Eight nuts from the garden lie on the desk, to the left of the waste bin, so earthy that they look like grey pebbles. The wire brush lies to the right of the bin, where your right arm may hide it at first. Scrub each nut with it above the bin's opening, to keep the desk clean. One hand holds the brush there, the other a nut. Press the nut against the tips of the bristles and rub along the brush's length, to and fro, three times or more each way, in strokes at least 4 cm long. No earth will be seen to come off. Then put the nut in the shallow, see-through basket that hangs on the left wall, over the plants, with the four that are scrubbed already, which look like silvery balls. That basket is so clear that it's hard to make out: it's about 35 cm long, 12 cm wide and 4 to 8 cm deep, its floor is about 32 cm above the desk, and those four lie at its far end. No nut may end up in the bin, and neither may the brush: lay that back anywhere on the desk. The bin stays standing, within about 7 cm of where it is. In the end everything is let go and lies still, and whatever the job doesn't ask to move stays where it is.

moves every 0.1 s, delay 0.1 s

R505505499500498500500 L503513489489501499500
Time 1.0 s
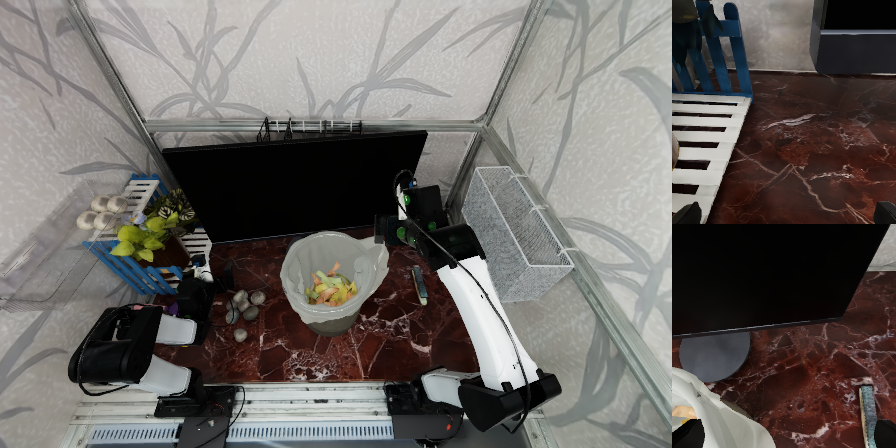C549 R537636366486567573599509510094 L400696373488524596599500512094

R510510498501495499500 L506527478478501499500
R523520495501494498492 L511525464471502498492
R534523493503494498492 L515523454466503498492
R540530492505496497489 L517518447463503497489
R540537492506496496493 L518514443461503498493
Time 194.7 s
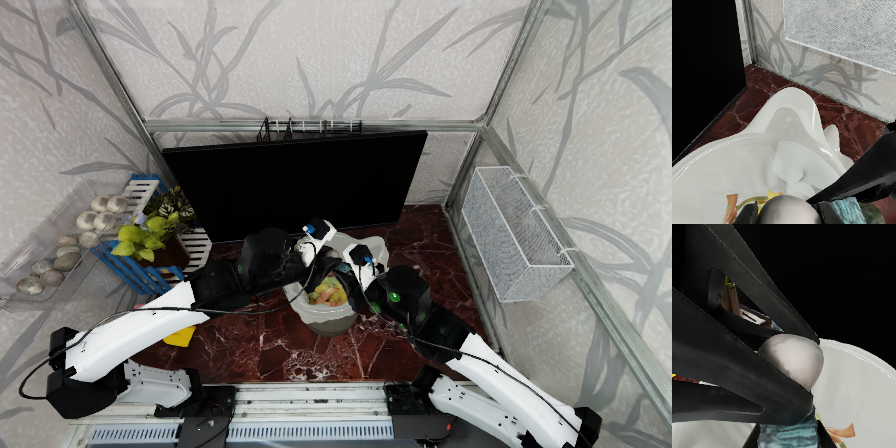C549 R500639335427522565567500574023 L500631339574540554559499419033

R499500501 L485521514494501506490
L477522519494502506490
L471522522495501506490
L474521517496502507490
L478520514496503507490
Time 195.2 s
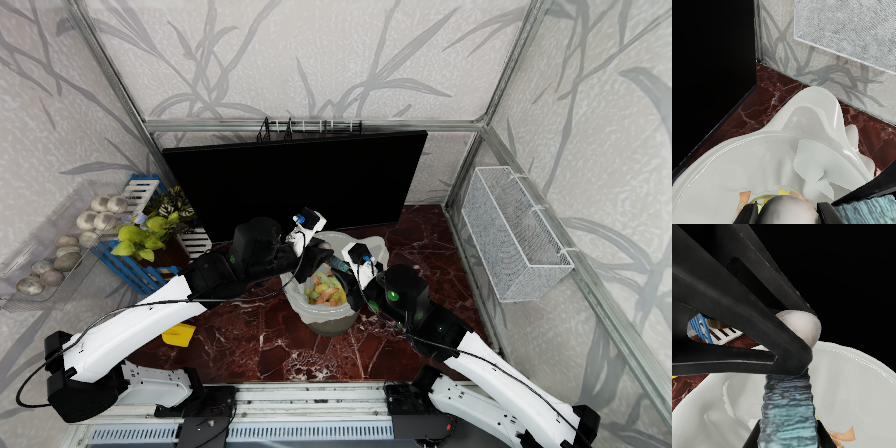C549 R500638336427522565567500574023 L493631346574540554560496420033

R501501498 L484518509496503507490
R501501498 L487516506496503507490
R501501499 L503517492497503507490
L516518481497503506490
L524517475497501506490
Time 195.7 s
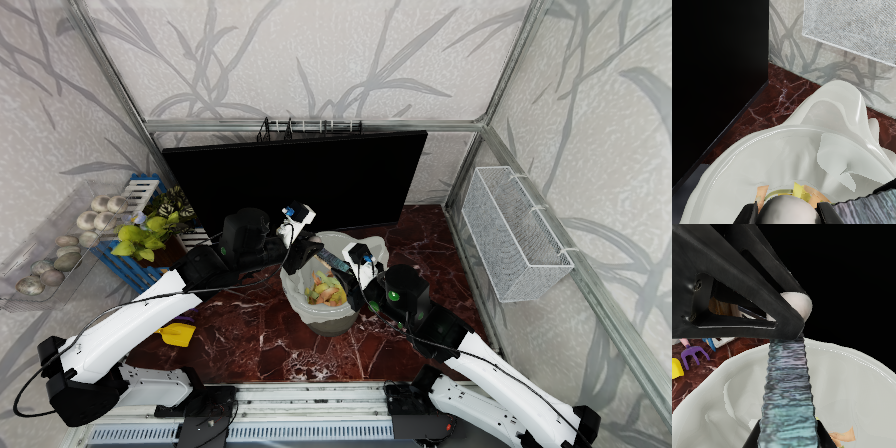C549 R500638336427522565567500574023 L490632349574541553560497420033

L529517471496502505490
L527517476495500505490
L524517482494499505490
R499499501 L520515488494499505490
R498498501 L515512491494500505490
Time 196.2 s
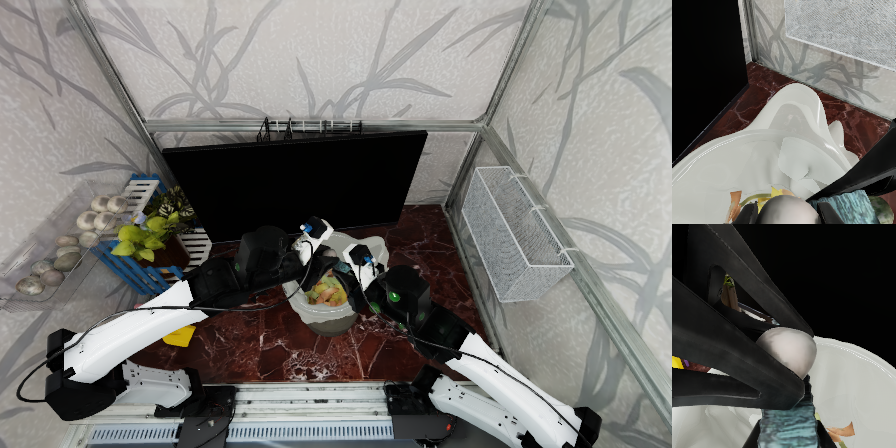C549 R500639335428523565567500574023 L499632339574541553559499419033

R498498501 L498516504495500505490
L484520514495500505490
L476521520495501505490
L471520523496501506490
R502498499 L474518519497502506490
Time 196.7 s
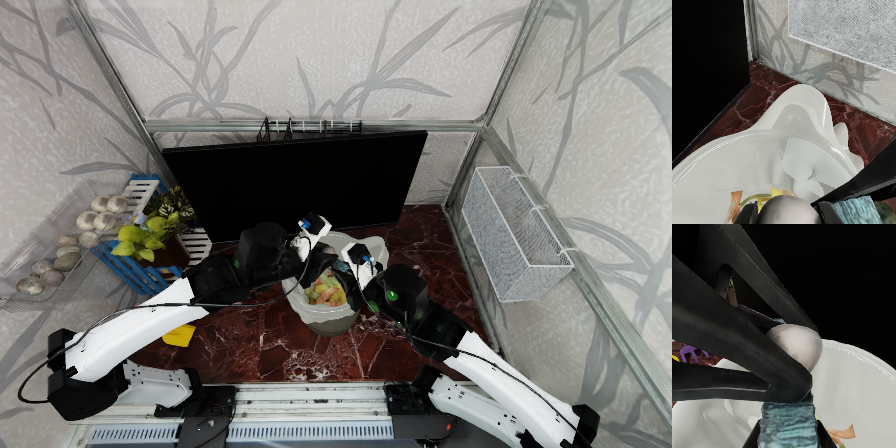C549 R500639336428523565567500574023 L496632343574541553560496420033

R502499499 L479518514497503506490
R502500498 L485516508496504506490
R501500498 L488514506496503506490
L504515493496503506490
L517516481497502506490
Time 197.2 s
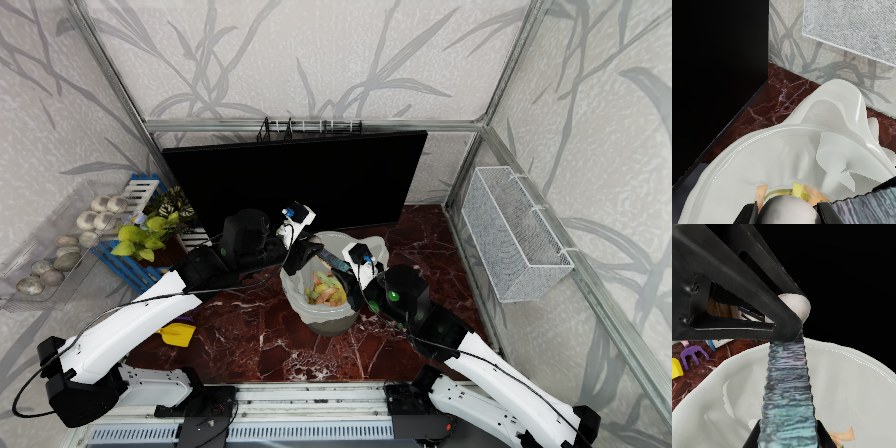C549 R500638336428522565567500574023 L489632349574541553559496420033

L525515475497501506490
L530515471496502505490
L527515477495501505490
R499499501 L525515482495499505490
R499498501 L520513487494499505490
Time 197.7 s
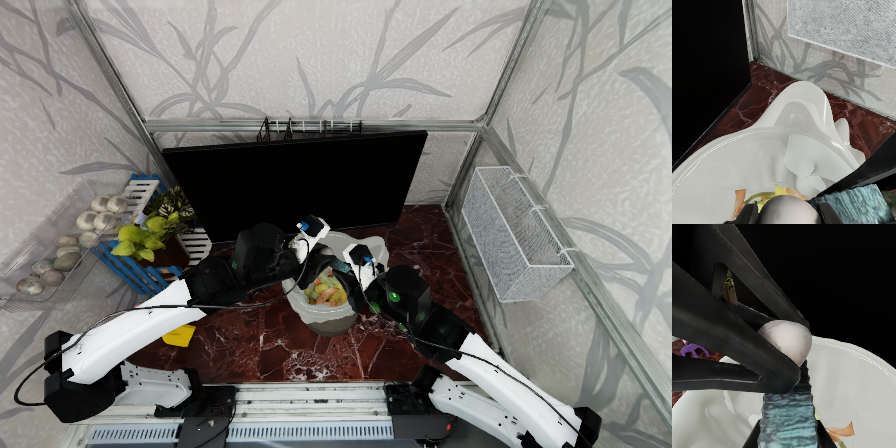C549 R500639335428523565567500574023 L497632340574541553558499419033

R499498501 L515512490494500505490
R498499501 L498516504494500505490
L483520515495501505490
L476521520495501505490
L471521523496501506490
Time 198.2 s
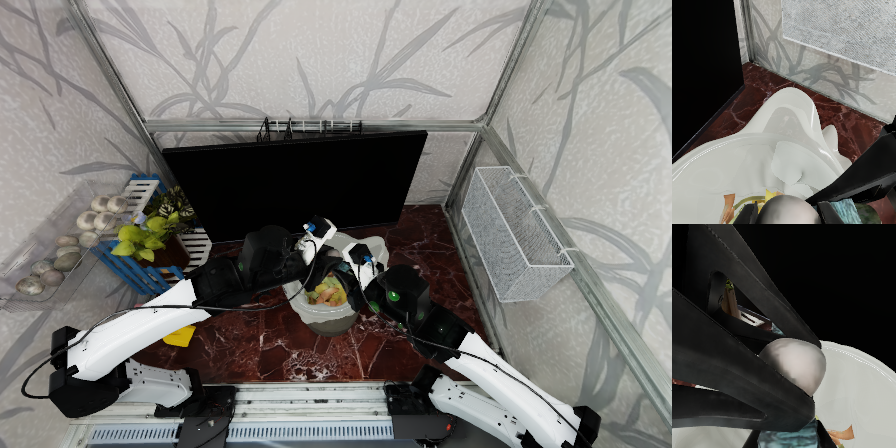C549 R500639336428522566567500574023 L499631340575541553559497419033

R502499499 L475519518497502506490
R502500499 L479518514497503506490
R502501499 L485516509496504506490
R501501498 L488513506496503506490
R501502499 L496498501497503506490
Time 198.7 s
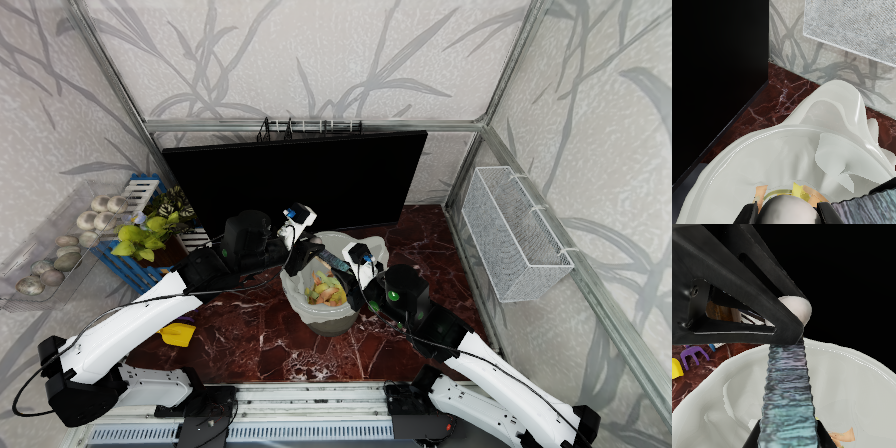C549 R500638336428522565567500574023 L490632349574541553560496420033

R500501499 L501483498497503506490
L498469493497502505490
R500506501498501498490 L494463489498502504490
R500508502497501497490 L492481489497501505490
R500508502497501497490 L495499493496501506490
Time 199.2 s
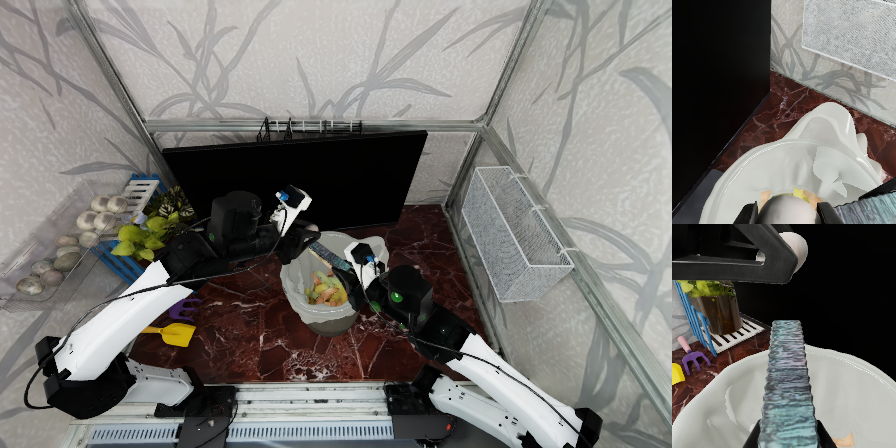C549 R500636335427519566567500574023 L488619348575540553559497420033

R500507501498501497490 L500516497495501507490
R501506500 L502517499495502506490
R501505500 L503512500497502505490
R500504500 L503510500498501504490
R500502501 L503507501499501503490
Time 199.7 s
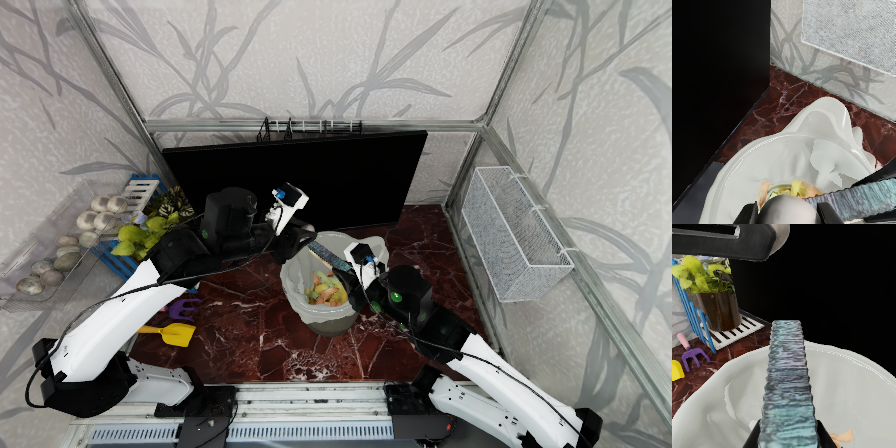C549 R500637335427521566567500574023 L486620347573545552559496420033

hold
L501497499
L500496499
L500497500
hold
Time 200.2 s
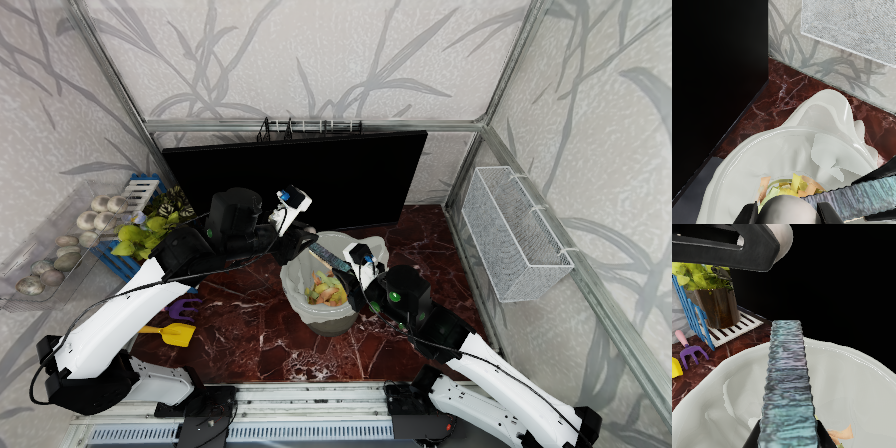C549 R500638335428522566567500574023 L487621347572547551559497419033

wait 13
L479499503500488500490
L458500506499477500490
R511504500498500499490 L430501504500464501490
R522508501496501497490 L410502500499456501490
R543510507495506496490 L401505498499452502490
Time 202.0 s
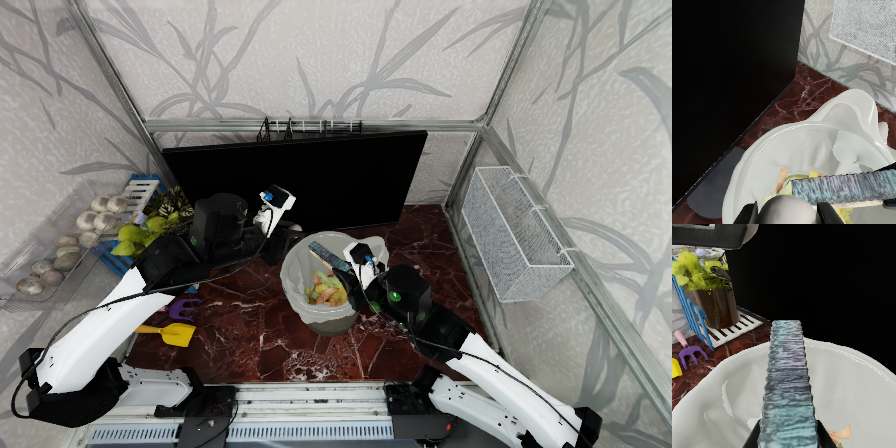C549 R502638336429522567568500573023 L476619347562544565573498431033

R557509509495508496490 L399509499498450502490
R564506511496510497490 L401514499496450503490
R561506512496510497490 L402518497495450504490
R559512513496510496490 L403518494495450505490
R559520517495511496490 L404515489496451505490
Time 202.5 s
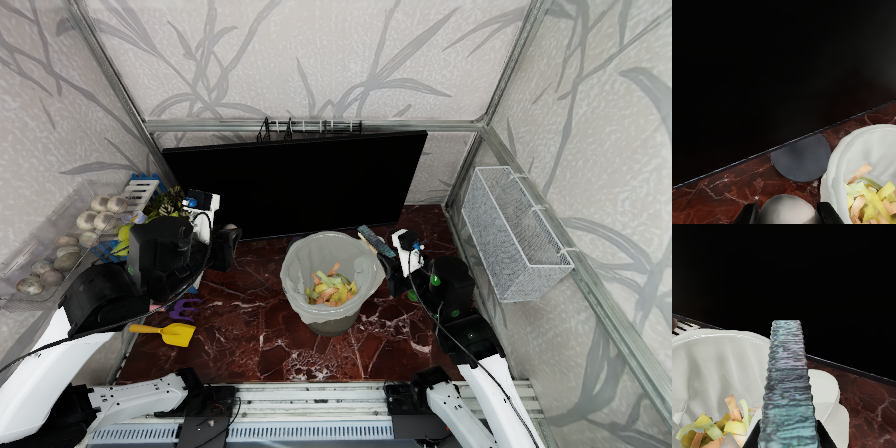C549 R530636345449523583585499553023 L441616344520541589598497480033

R559533519494513496490 L406511485497451504490
R558544521493514496490 L407506481498452504490
R550560521492513497490 L411503478498453503490
R546568522492514497490 L414503475498454503490
R538571520494512498490 L418503474498455504490
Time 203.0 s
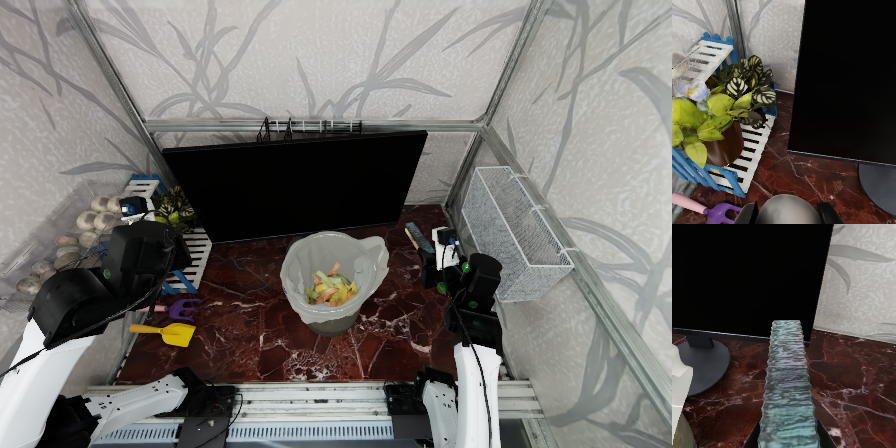C549 R559652356477532592597498525023 L405616339464543583591496541033

R534570519496512497490 L421503472497456504490
R532568518499512497490 L424503473496457503490
R531566518500512496490 L427503473495458502490
R527565515501510496490 L428507473494459500490
R523563513502509497490 L431510473493460498490
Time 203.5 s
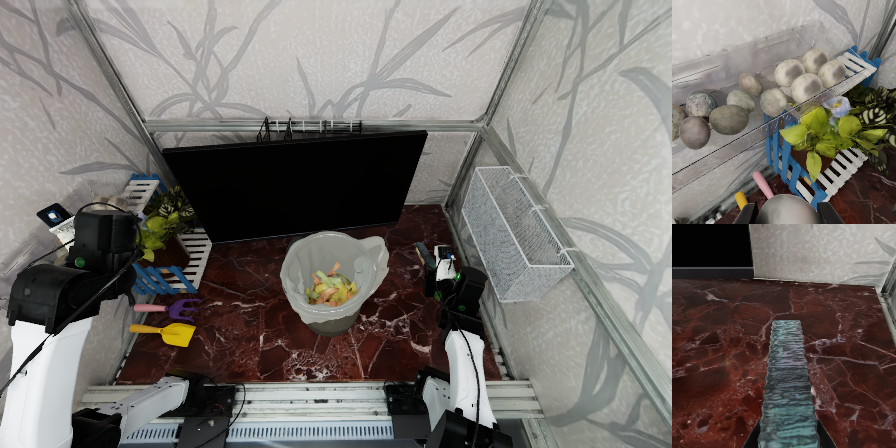C549 R571683362491542590599499510023 L374615329423543548551496586033

R514557507502506498490 L434518475492463492490
R507547504503503498490 L438523479493466486490
R503533501504501498490 L453532486493476479490
R501528499504501499490 L470540491494486473490
R500523497502501500490 L487542494495495472490
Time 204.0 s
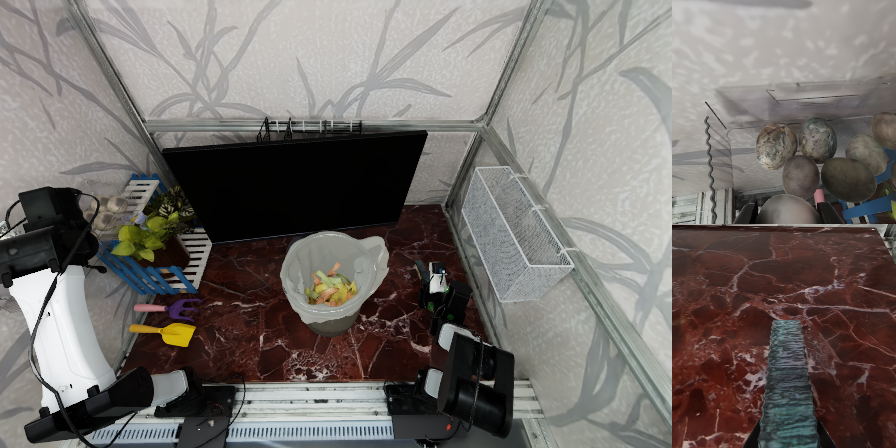C549 R574705364495547588600499507023 L349621322417556508509500600033

R500521495501501500490 L497537492497498474490
R499518493499500501490 L500529492497499479490
R498519490497500502490 L499526493495499482490
R497515490497500502490 L501520494494499487490
R495512490497500502490 L504515494494500491490
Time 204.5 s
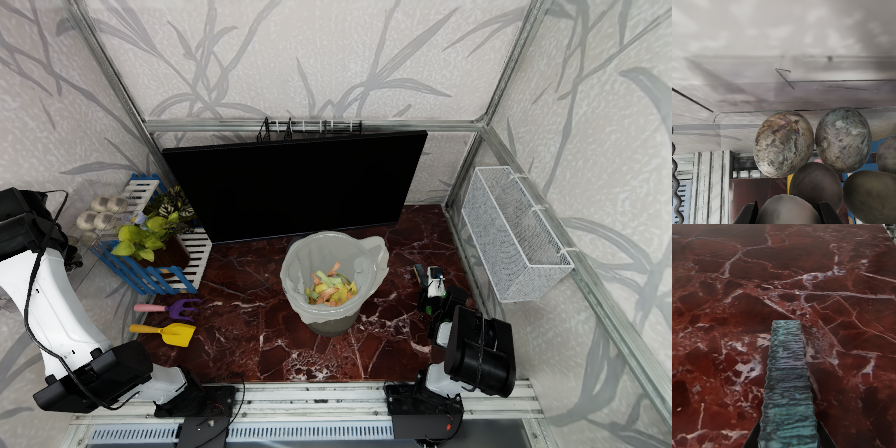C549 R574711364496546589600499506023 L344631322433574505503497600033

R495511490497500502490 L506510493495500494490
R495511490497500502490 L505507491495500496490
R495512490496500502490 L505507491495500497490
R495513489496500503490 L504506491495499497490
R496511491496500503490 L504506492495499497490
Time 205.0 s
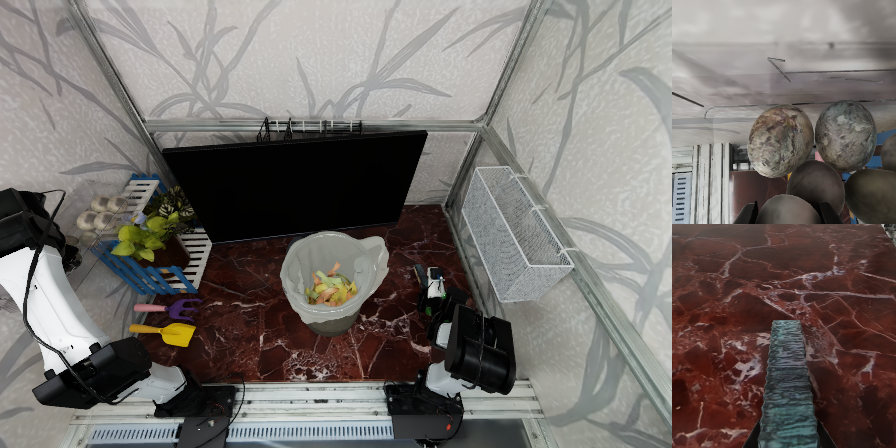C549 R574712363496546588600499505023 L344633322437577504504498600033

R497508494497500502490 L502505493496499498490
R498503498 L501503495
R498502499 L499502498
R499502499
R499502499
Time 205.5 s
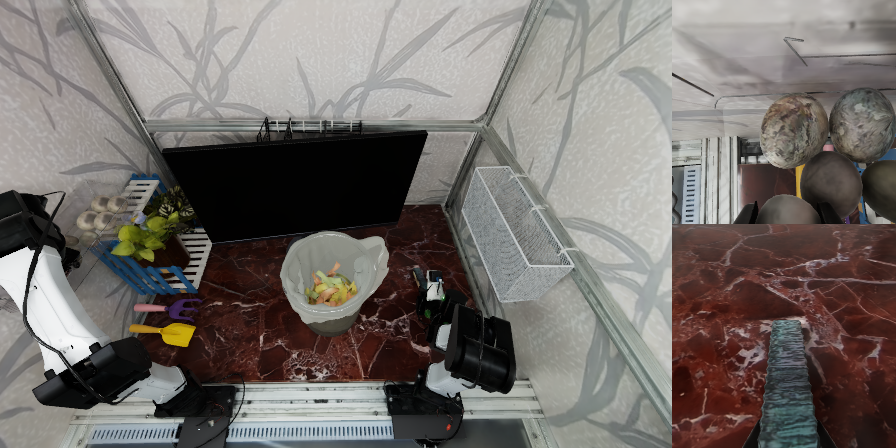C549 R574713362495548588600500505023 L345634320438579502504501600033

R499502499
hold
hold
hold
hold
